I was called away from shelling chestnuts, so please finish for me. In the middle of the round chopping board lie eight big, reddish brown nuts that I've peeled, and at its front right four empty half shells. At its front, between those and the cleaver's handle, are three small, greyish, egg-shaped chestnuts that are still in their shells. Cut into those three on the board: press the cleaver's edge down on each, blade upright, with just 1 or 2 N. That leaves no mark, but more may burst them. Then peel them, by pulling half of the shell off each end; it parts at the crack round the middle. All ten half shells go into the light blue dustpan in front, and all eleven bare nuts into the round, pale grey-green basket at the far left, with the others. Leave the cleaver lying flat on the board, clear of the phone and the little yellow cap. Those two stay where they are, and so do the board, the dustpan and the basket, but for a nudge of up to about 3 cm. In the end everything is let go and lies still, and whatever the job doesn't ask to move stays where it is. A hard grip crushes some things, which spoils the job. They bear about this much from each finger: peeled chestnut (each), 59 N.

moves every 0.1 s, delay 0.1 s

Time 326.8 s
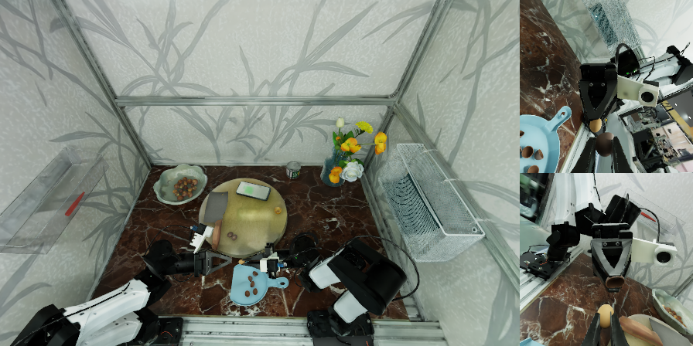C549 R485680316400497493495452588011 L476676316600505508508414451015

L499507497
L500503498
hold
hold
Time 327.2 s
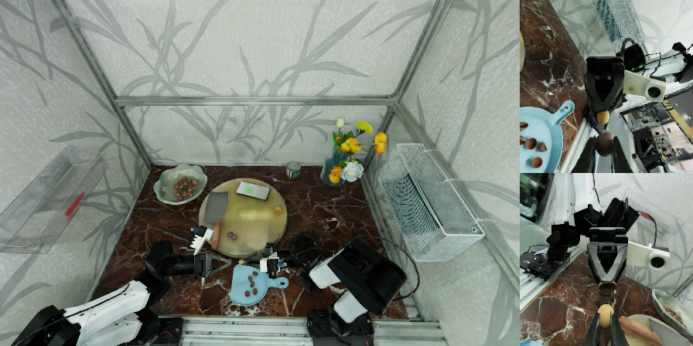C549 R485680316400497493495452587011 L475679316599507507510413452015

hold
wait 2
L500512500500500505490
L500525500499500510490
L500536500499500515490
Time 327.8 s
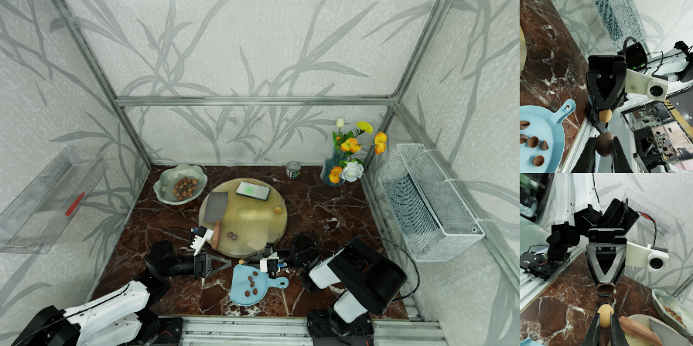C549 R485680316400497493495452587011 L475680315599509507512413452015

L501542501498499517490
L503545502499499519490
L506544502499499519490
L511540502501499519490
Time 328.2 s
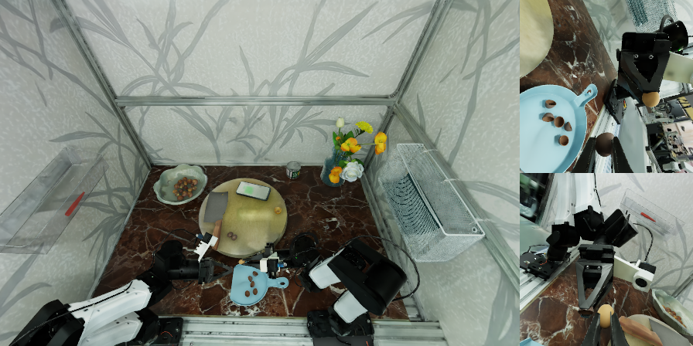C549 R485680316400497493495452587011 L475693314596526506526414455015

L514536503502499518490
L518533504503499518490
L519532505503497518490
L521531506503497517490
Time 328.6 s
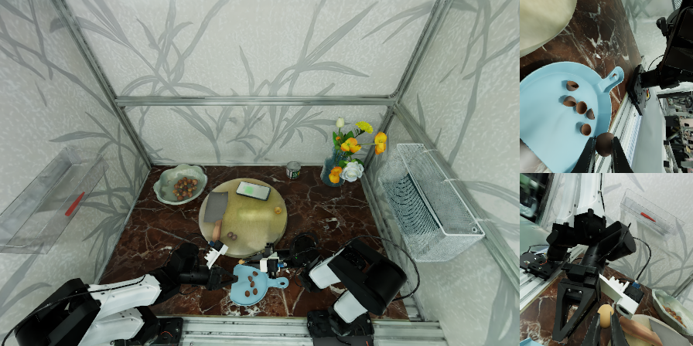C549 R485680316400497493495452587011 L479708311589546502542421456015

L520530506503496517490
L514520509502496512490
L508508510503496507490
L504500511503496503490
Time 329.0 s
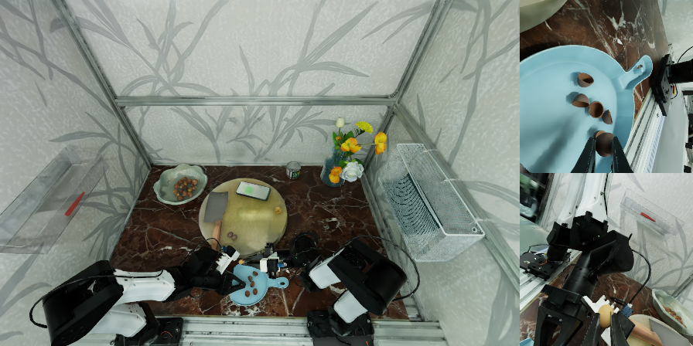C549 R485680316400497493495452587011 L483715310581558502553428455015

L504499508502497502490
L504498507
L505497506
L505497504501499500514
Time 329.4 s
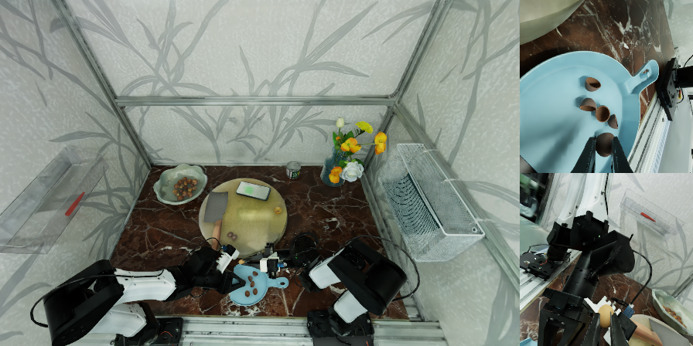C549 R485680316400497493495452587011 L483715312580559505555430455015

L503499502500500500513
L500502500499500500510
hold
hold
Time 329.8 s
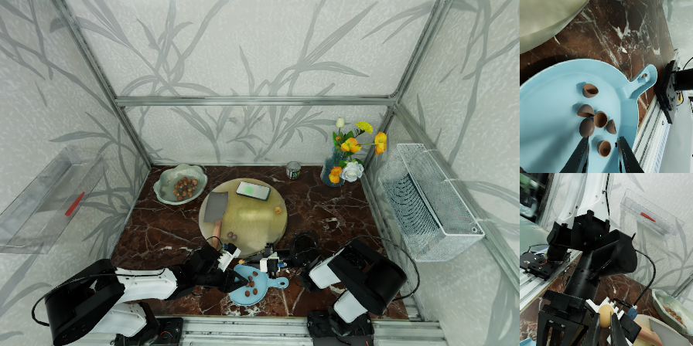C549 R485680316400497493495452587011 L484715312580560506555430455027

hold
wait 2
L496488501500500494500
L491477502501500489500
L486467505501500484500
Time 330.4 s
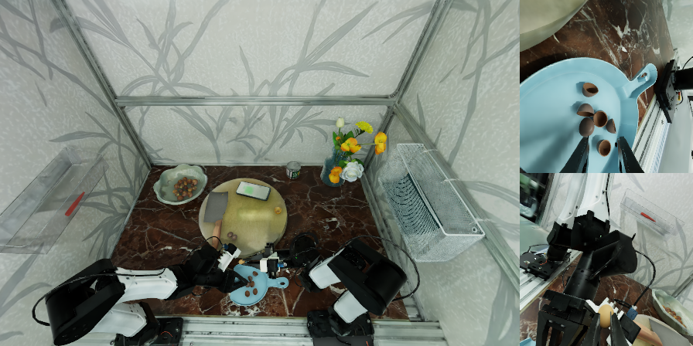C549 R485680316400497493495452587011 L483714313582558505554428456027

L484461504502501482500
L486460502502502481500
L487460498501503481500
L490460496501504481500
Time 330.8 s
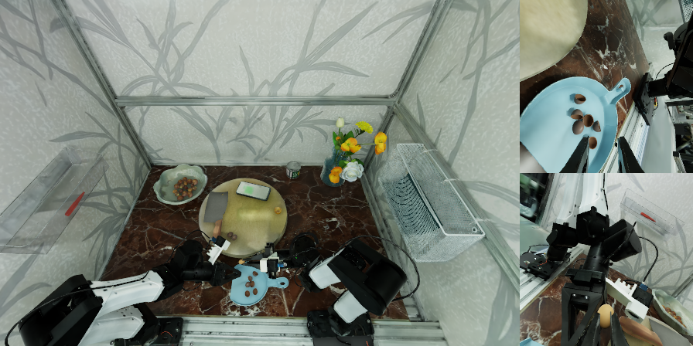C549 R485680316400497493495452587011 L479703316590544509543422455027

L493459496501504481500
L497457495501504481500
L499456494501503481500
L500456494502502480500
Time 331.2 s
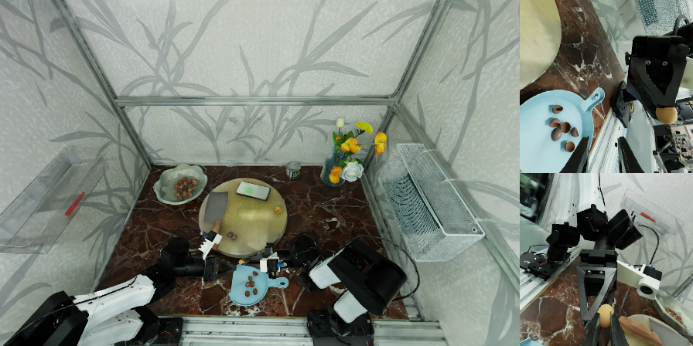C549 R485680316400497493495452587011 L477690317597525508525415454027

L500456496502502480500
L499469497502501485500
L498479498502500490500
L498490498501500495500
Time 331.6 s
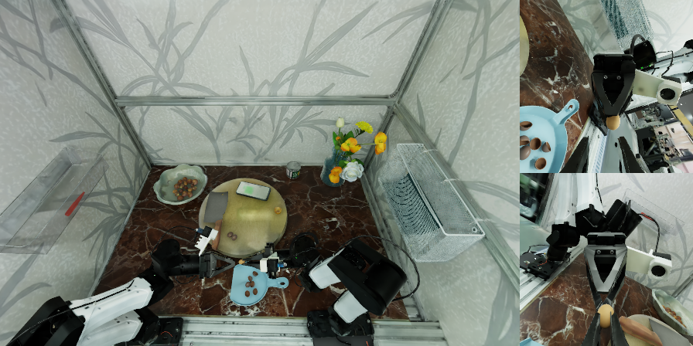C549 R485680316400497493495452587011 L478680316599509507512413453027

L497496498
L497498499
L497498499
L498498499
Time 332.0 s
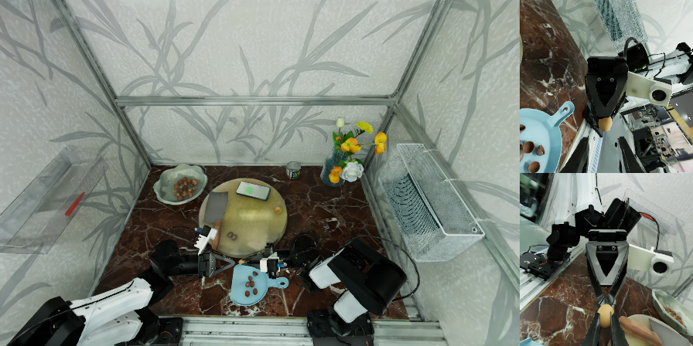C549 R485680316400497493495452587011 L478679316599508507510412453027

L499498499
hold
hold
hold
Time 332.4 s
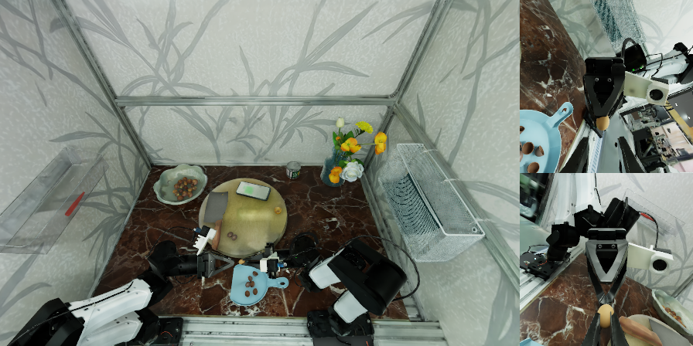C549 R485680316400497493495452587011 L477679316599507507510413452027

hold
L504501501
L508501501
L511502501
L510501502
L510499503
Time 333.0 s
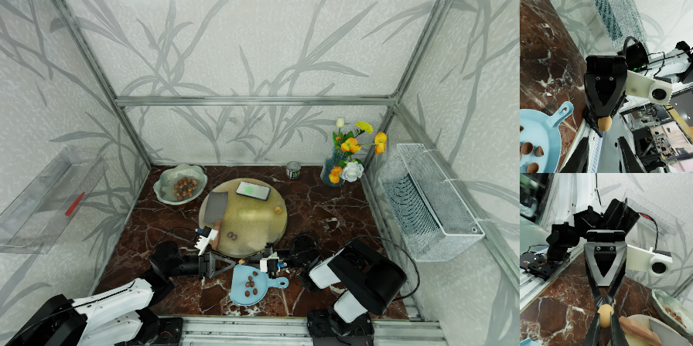C549 R485680316400497493495452587011 L479680315599508506510412453027

L511497504
L513496504
L513495505
L510492506
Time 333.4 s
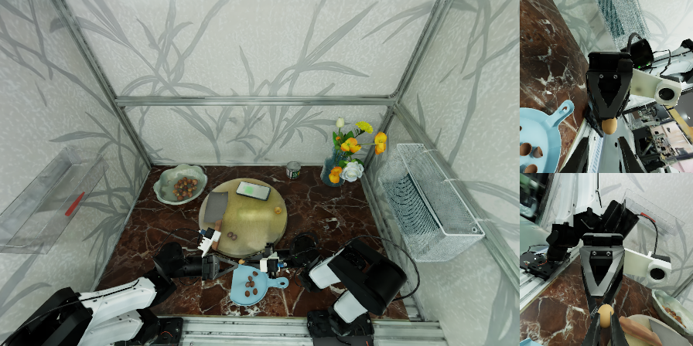C549 R485680316400497493495452587011 L481682315599509506511412454027

L508491506503499498500
L506491505502499498500
L506492504
L506492504502500499495
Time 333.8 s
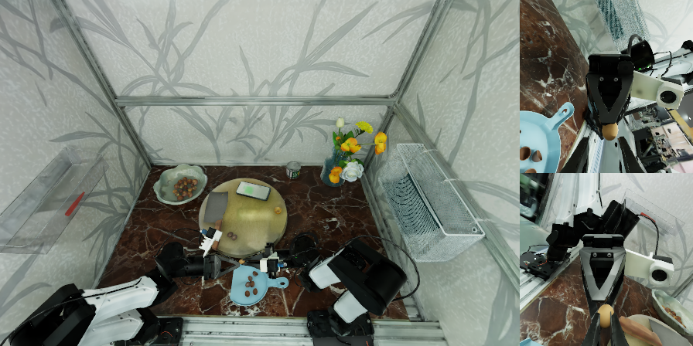C549 R485680316400497493495452587011 L481681315599508507511412453027

L506493503502500499495
L505494503501500499492
L502498502501499500492
L501500501500500500492
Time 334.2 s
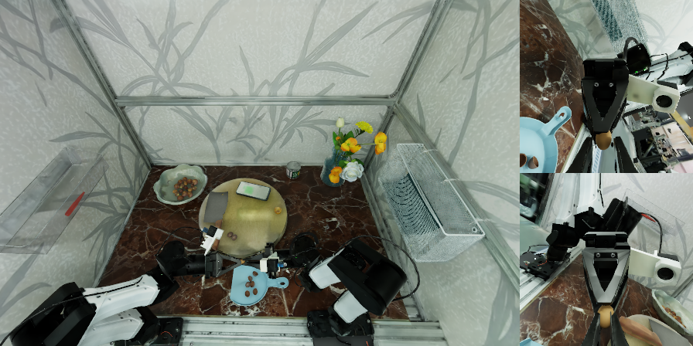C549 R485680316400497493495452587011 L483679316599507507510413452019

L500500501500500500493
L500500500500500500494
L500500500500500500495
L500500500500500500495
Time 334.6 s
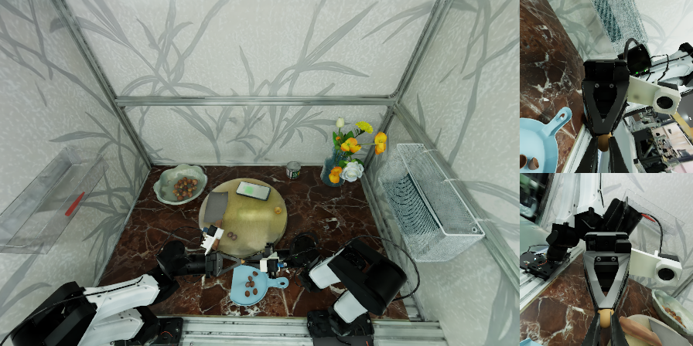C549 R485680316400497493495452587011 L483679316599507507510413452011

L500500500500500500495
L500500500500500500495
L500500500500500500506
hold
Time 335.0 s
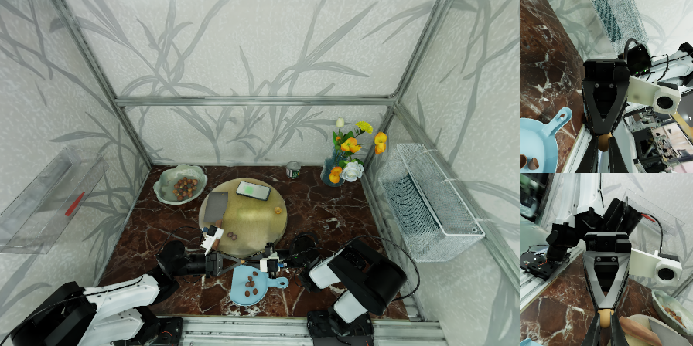C549 R485680316400497493495452587011 L483679316599507507510413452010

hold
hold
R500500500500500500518
R500500500500500500518
R500500500500500500515
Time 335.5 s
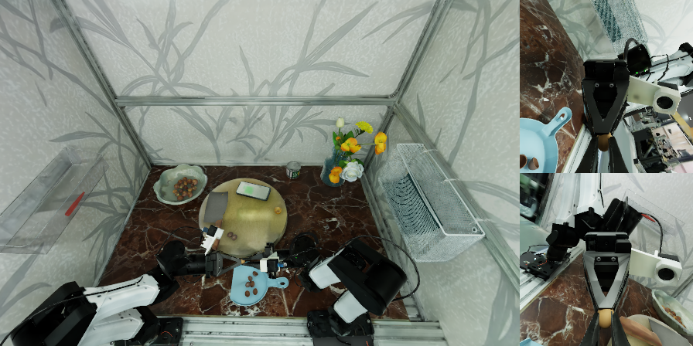C549 R485680316400497493495452587020 L483679316599507507510413452010

hold
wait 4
L485499499
L471498497
L465504508501499505500
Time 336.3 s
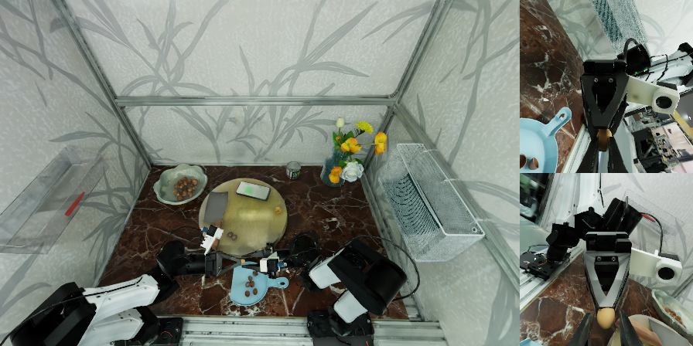C549 R485680316400497493495452587028 L480677318599505509509414451010

L468518514499499511500
L474529521496500517500
L476526524496501518500
R498504507496505496507 L475521526498501517500
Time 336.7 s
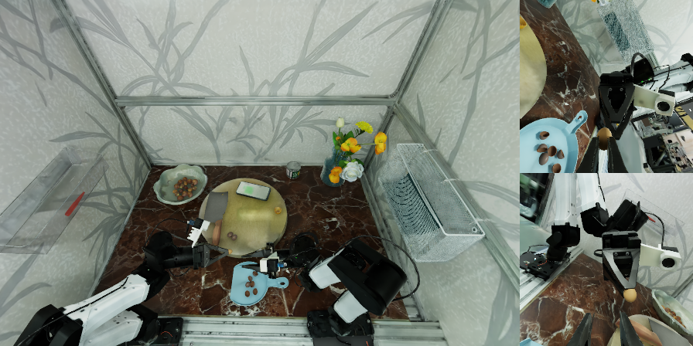C549 R485680316400497493495452587028 L471678327598515516521417449010

R495507513491509491507 L474522524498501517500
R493511520488514486505 L474524522497501517500
R491516525485517483500 L474522521496501517500
R491526527481518479500 L473520521497500516500
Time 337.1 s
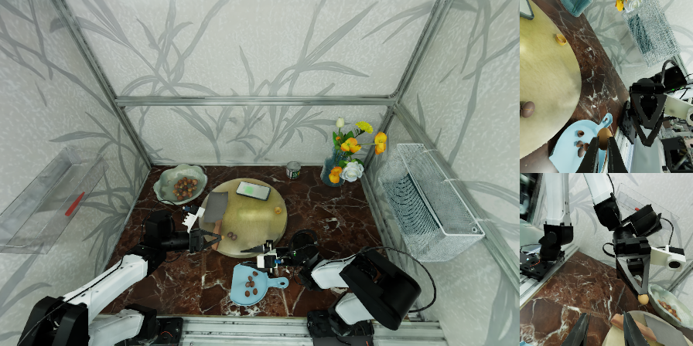C549 R483677319400501501501455589035 L463681340593530520536422449009

R492533528479519477500 L473519520497500516500
R494534527479519477500 L472520521497499516500
R496532526480519477500 L472519522497498517500
R497529525480519478500 L471518523498497517500
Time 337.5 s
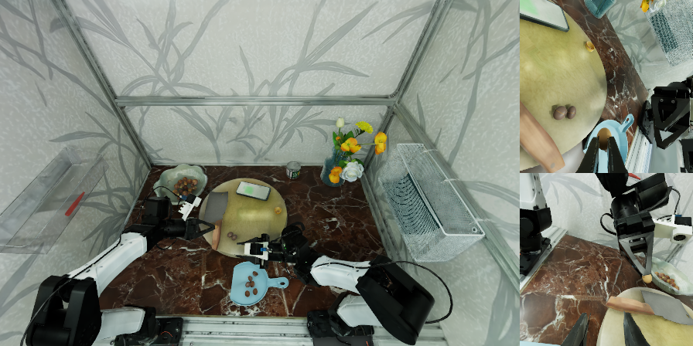C549 R480681326403518514508468594035 L456682349588541523547428448009

R497527524480520479500 L471517524498497516500
R498526523481520479500 L471517524497497516500
R499527523480519479500 L470517525497497516500
R500530523480519478500 L470517525497496516500
